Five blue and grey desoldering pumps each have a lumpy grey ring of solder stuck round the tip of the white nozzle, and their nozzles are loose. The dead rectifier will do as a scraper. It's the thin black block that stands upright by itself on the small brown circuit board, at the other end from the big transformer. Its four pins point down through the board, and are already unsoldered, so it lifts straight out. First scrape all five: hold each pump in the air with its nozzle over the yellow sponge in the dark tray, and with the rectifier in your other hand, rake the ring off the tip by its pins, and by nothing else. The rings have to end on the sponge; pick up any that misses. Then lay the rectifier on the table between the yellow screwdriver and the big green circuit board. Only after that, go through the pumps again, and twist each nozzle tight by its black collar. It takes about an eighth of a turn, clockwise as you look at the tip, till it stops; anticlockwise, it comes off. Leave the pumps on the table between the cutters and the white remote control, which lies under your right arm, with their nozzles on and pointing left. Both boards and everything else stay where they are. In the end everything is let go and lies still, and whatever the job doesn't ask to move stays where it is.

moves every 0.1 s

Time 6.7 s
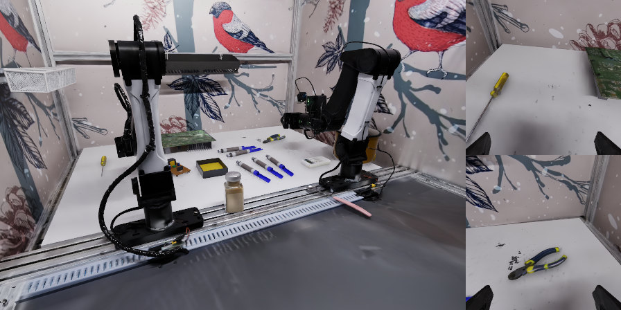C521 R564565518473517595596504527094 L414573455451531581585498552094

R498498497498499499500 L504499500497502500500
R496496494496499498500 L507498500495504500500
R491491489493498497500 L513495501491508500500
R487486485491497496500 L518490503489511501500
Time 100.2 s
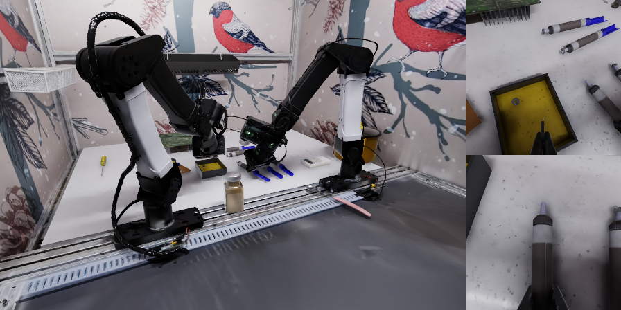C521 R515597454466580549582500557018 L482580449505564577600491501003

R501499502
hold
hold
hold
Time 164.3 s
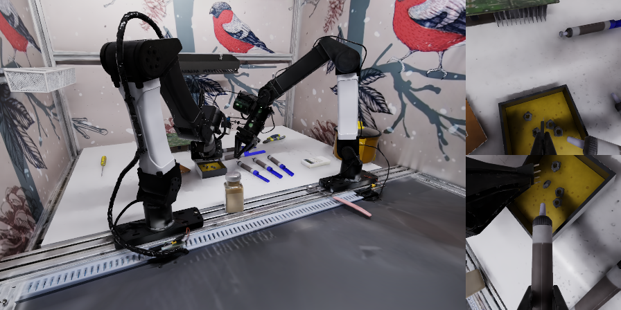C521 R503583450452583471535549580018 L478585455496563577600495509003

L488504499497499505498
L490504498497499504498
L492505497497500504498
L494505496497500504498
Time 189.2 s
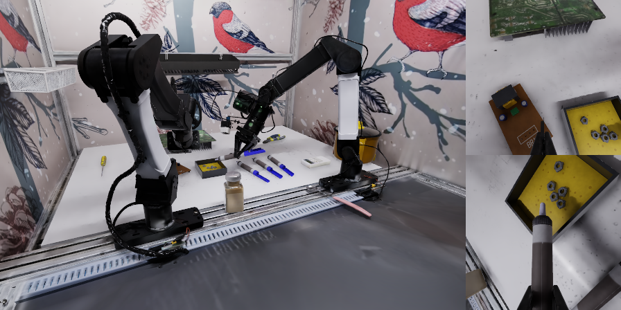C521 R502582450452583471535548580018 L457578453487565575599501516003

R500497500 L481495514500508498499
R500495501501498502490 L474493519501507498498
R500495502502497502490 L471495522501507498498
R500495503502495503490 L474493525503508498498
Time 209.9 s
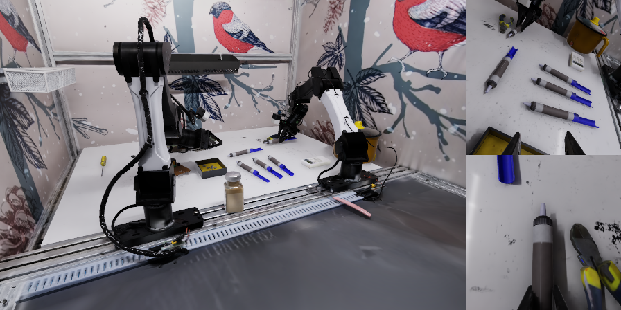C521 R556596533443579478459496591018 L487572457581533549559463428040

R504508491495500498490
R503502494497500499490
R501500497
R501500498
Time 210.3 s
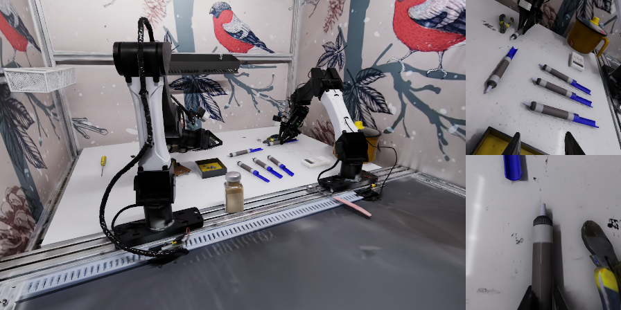C521 R556597532444579475459500591018 L487572457581533549559463428040

hold
hold
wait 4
R500501501
R500501501500500500514
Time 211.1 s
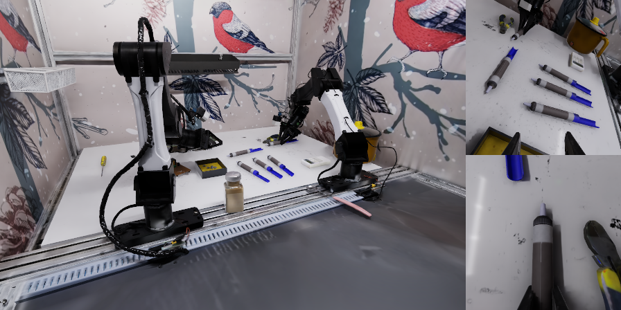C521 R557597531444579475459500591018 L487572457581533549559463428040

R500501501501500500514
R500501501500500500512
hold
hold
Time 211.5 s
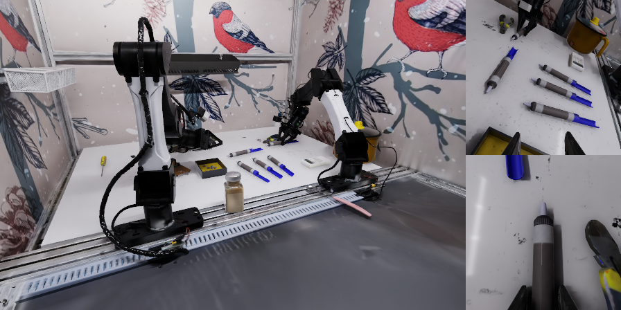C521 R557598531444579474459501591030 L487572457581533549559463428040

hold
R500489502
R499479501
R500467501
R500458501
R493463496502499500507
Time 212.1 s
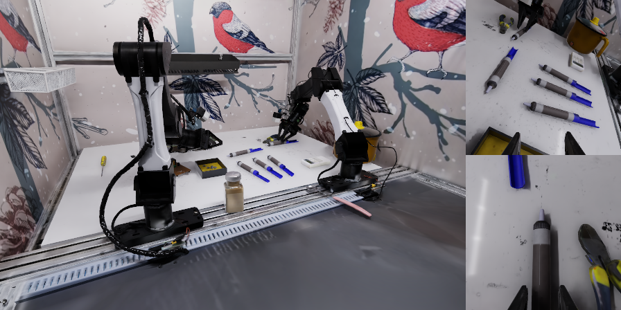C521 R557593532444579474459502591031 L487572457581533549559463428040

R486470490502498499507
R475477480503497498500
R466480475503497497500
R466481480505497498500
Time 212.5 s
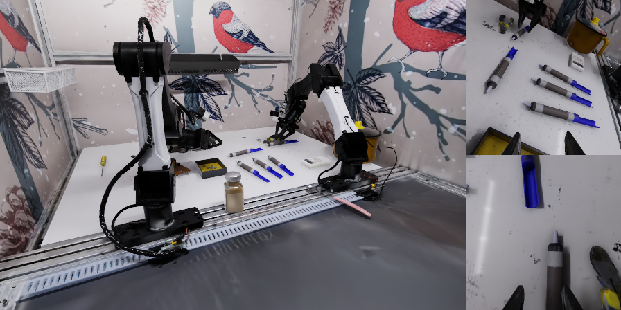C521 R551590525447579470456505590036 L487572457581533549559463428040

R464482485507498498500
R466484487507499498500
R466485485506500498500
R462484483507499498500
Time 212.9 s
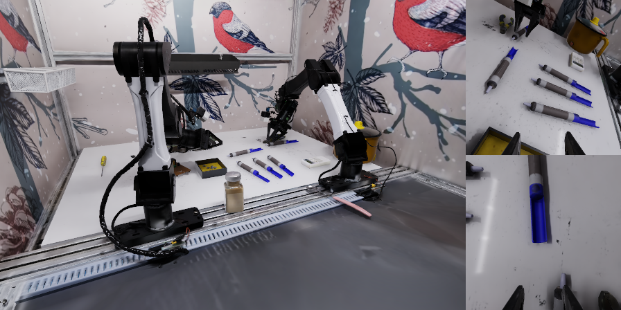C521 R541590518451581469452505588037 L487572457581533549559463428040

R460483482507499499500
R462483483507500499500
R462484484507500499500
R461485483507500499500
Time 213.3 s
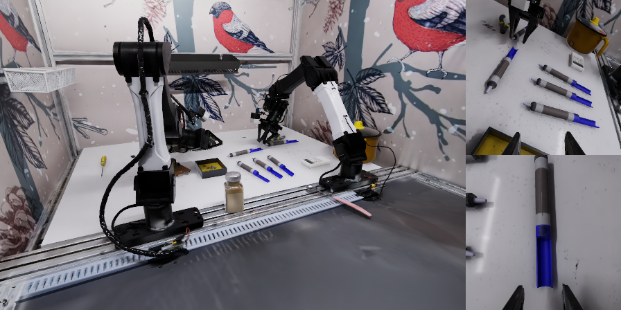C521 R530589510454583468449505586037 L487572457581533549559463428040

R461485483507500499500
R464487484507500500500
R469488488506501500500
R475489492506502501500
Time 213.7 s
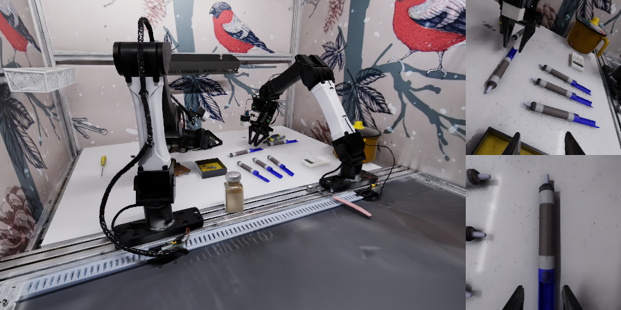C521 R520590504458585468446505584037 L487572457581533549559463428040

R479489495506502501500
R484489497505502502500
R485489498505501503500
R487489498505501503500
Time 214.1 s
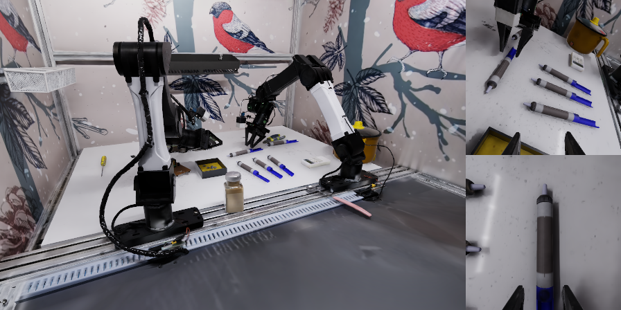C521 R517591502459586469447505585037 L487572457581533549559463428040

R487491497505501503500
R486491496505501503500
R486491497505501503500
R485490498505501503500
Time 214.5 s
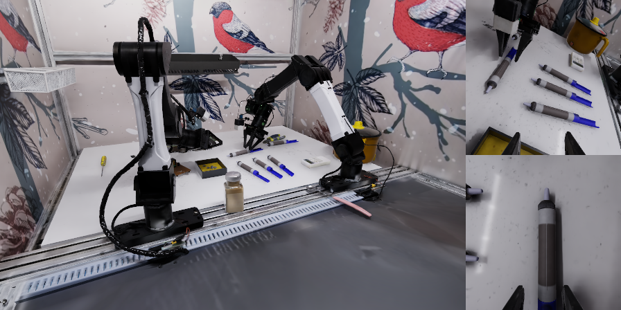C521 R515593500459586469447505585037 L487572457581533549559463428040

R487488500505501503500
R490488501505501503500
R492488501504501503500
R493487501504500503500
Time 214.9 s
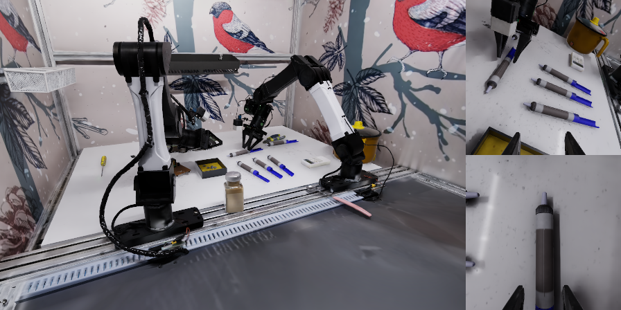C521 R514593500459586470447504585037 L487572457581533549559463428040

R493487501504500503500
R493487501504500503500
R494487501504500503500
R495489501503500503500
R497493501
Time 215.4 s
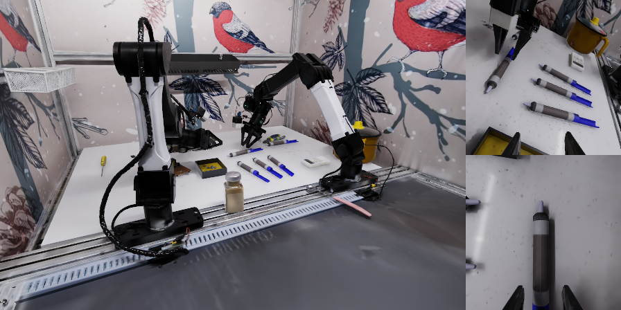C521 R512590500457586473447500585037 L487572457581533549559463428040

hold
R500502499
R500502499
R500502499
R500502499
R500502499
R500502499
R500502499
R500502499
R500502499
R500502499
R500502499
R500502499
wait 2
R499505498
R498508496
R497513496
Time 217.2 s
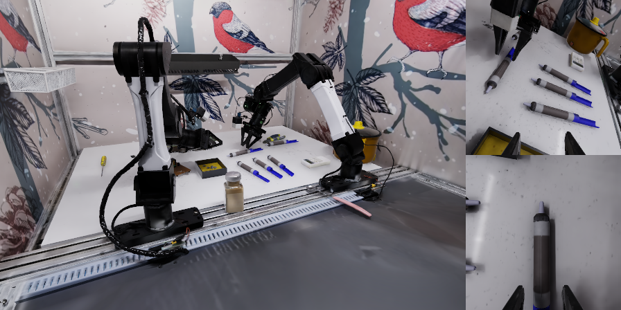C521 R512591500457586473447500585037 L487572457581533549559463428040

R496514497
R496514499
R497513500
R498514500
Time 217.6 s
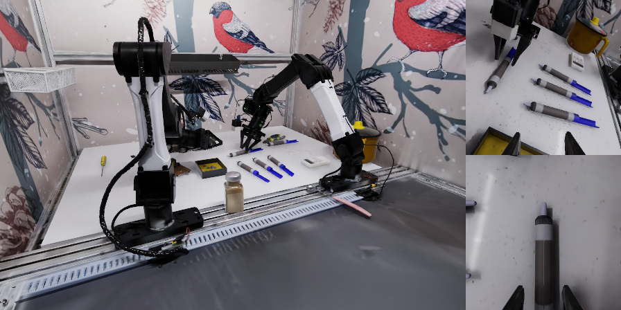C521 R511593499456586473447499585037 L487572457581533549559463428040

R498514500
R499514500
R499515500
R499512500
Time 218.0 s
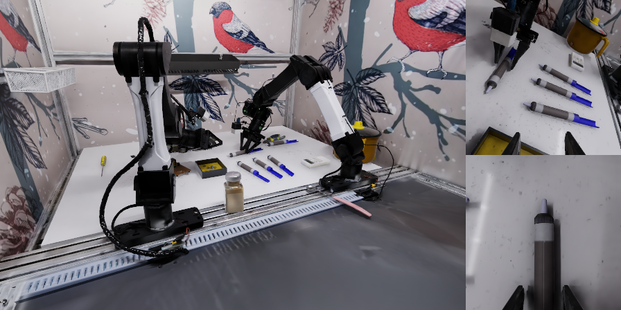C521 R511596499456586473447499585037 L487572457581533549559463428040

R499509500
R499506500
R499505500
R500505500
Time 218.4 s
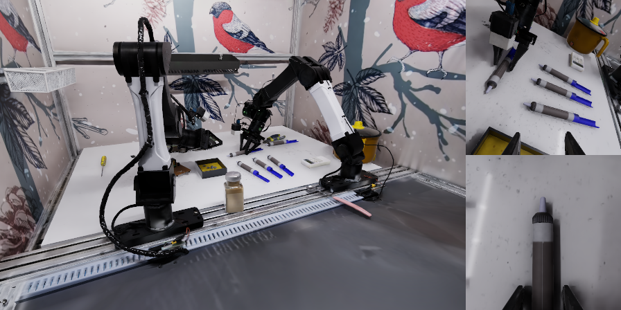C521 R511598499456586473447499585037 L487572457581533549559463428040

R500503500
hold
hold
hold
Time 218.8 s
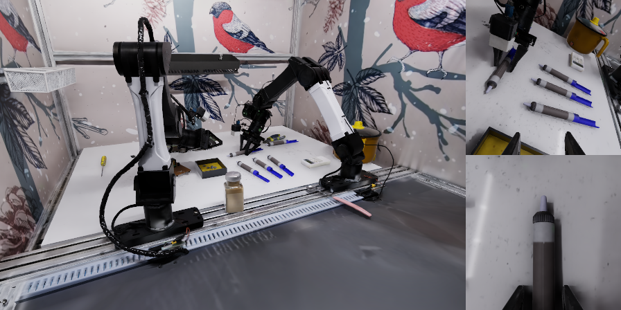C521 R511598499456586473447500585037 L487572457581533549559463428040

R500500501500500500463
R500500500500500500463
R500500501500500499484
R500500501500500499484
R500500501500500499484
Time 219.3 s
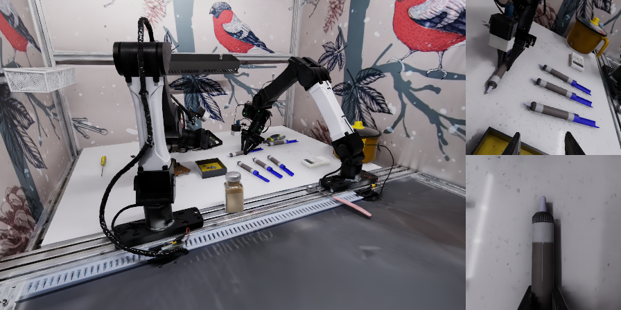C521 R511598498456586472447500585018 L487572457581533549559463428040

R499493502502500501490
R498486504504500502490
R498479503504500502490
R498472503503500502490
R497462495502500504490
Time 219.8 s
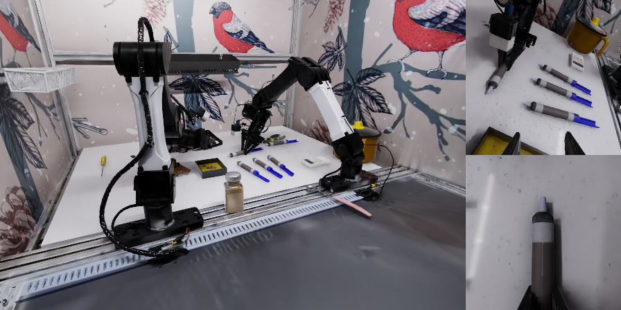C521 R511598498457586472447501585018 L487572457581533549559463428040

R495452489501500506490
R493452475499500510490
R491456463496500514490
R493468460494500513490
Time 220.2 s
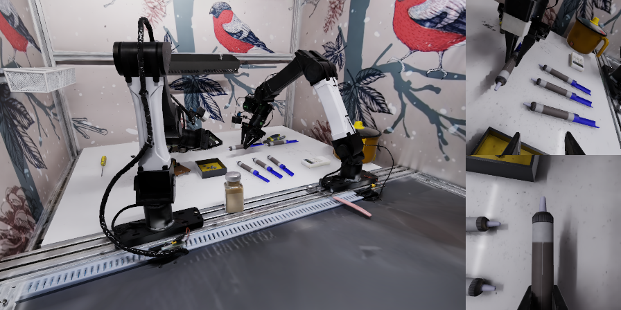C521 R510589490453582469447501585018 L487572457581533549559463428040

R490475460493500514490
R486477463494501516490
R486477464495501516490
R486476475497501515490
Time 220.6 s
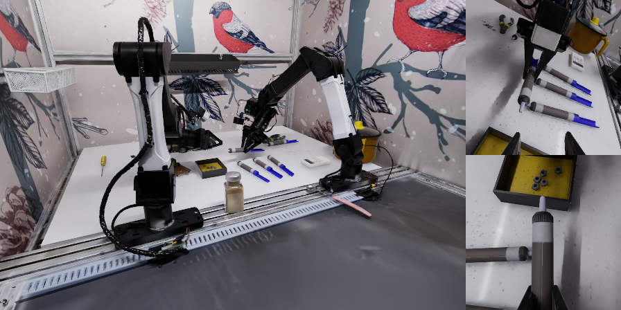C521 R509588477447575461446505584018 L487572457581533549559463428040

R483474483499501514490
R483476487500501512490
R484477485500501511490
R486478485500501510490
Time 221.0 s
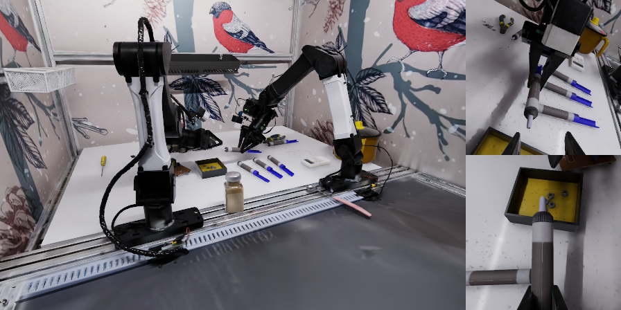C521 R506586471442571459447505584018 L487572457581533549559463428040

R489479490500501509490
R489479494501501508490
R489480496502501507490
R489480495502500507490
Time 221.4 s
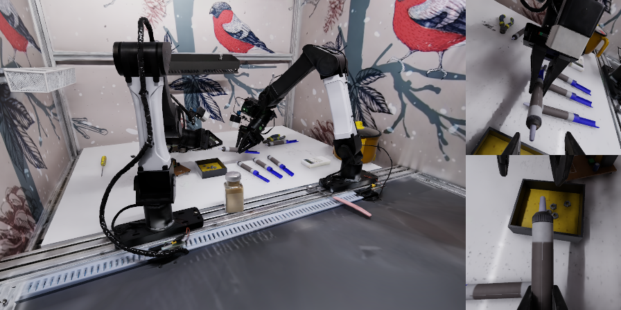C521 R503585469440569459447505585018 L487572457581533549559463428040

R489480495502500507490
R490480496503500506490
R492480498503500506490
R494480499503500506490
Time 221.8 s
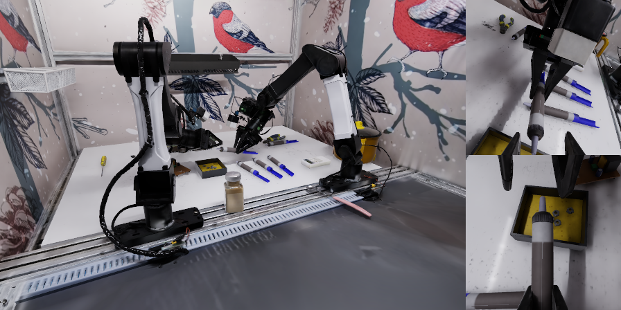C521 R502584467441568458447506585018 L487572457581533549559463428040

R495481502503501506490
R495481503504501507490
R495481502504500507490
R496481502504500507490
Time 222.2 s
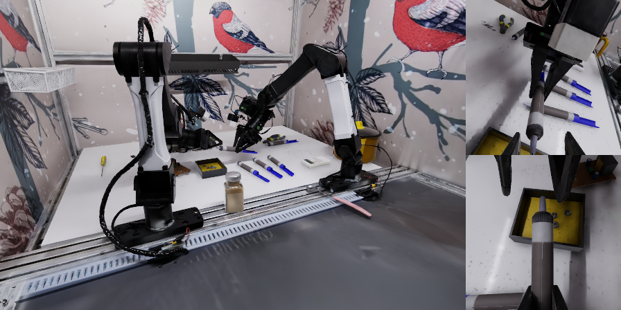C521 R501582467439568459448504585018 L487572457581533549559463428040

R497484501503500505490
R499491500501500503490
hold
R501503499
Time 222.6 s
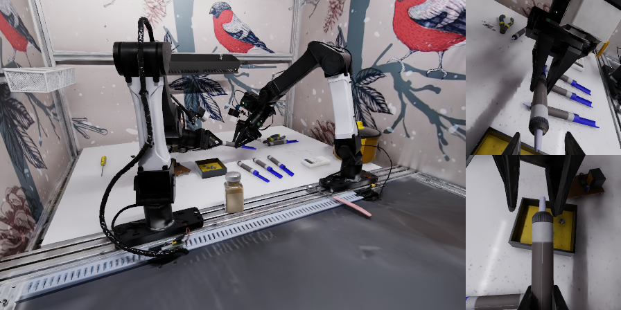C521 R500579467436566461448500585018 L487572457581533549559463428040

R501503499
hold
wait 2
L501500502500500500494
L503500504500500500494
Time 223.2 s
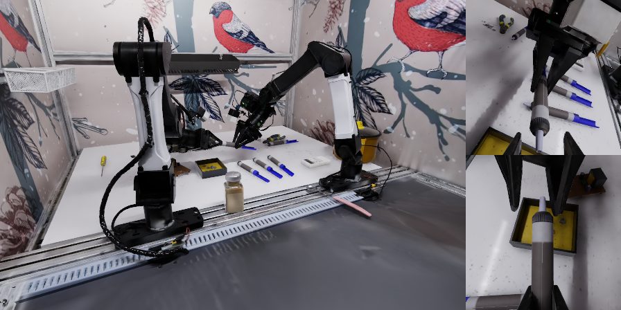C521 R500579467436566461447500585018 L487572457581533549559463428036

L505500506
L506501509
L505501509
L505499509
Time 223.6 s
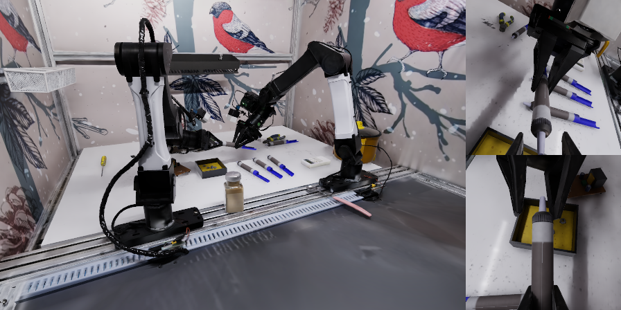C521 R500579467436566461447500585018 L488574457581533548558461428035

L504497509
L503497509
L502498509
L502498508501500500493
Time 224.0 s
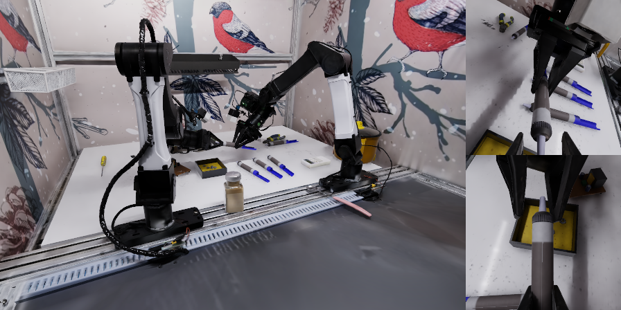C521 R500579467436566460447500585018 L488573458581533549558462428033

L502498507501500500493
L502497507501500500487
L502497506502500500487
L502497506502500501487
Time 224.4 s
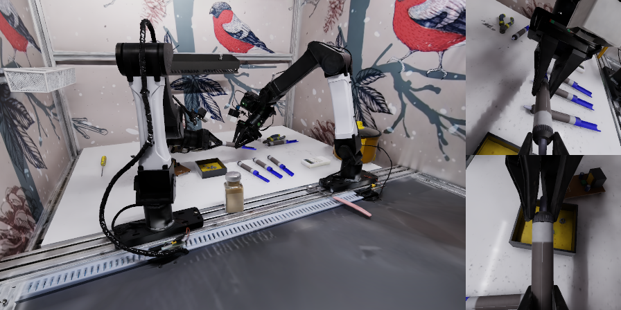C521 R500579467436566461448500585018 L488573459581532549558461428019

L501498504501500501489
L501498504501500501493
L501498503501500500493
L501498502506502503493
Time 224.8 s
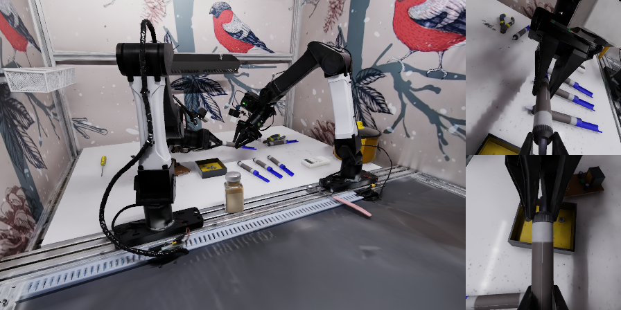C521 R501579468436566461448500586018 L488573459581533549558461429018

R500500498 L501498501511503506490
R500500498 L500498501518506510490
R500500498 L501497501524509514490
R499500498 L501497501528510516490
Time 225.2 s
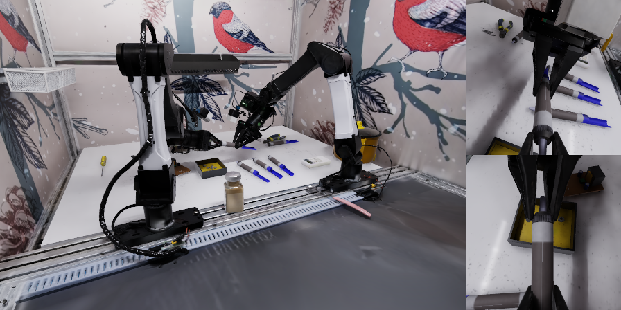C521 R501579468436566461448500586018 L488574459581533549558475422018

R499500498 L501497501529511517490
R499499498 L501497500531512518490
R499499498 L501497500532512518490
R499499498 L501496500532513518490
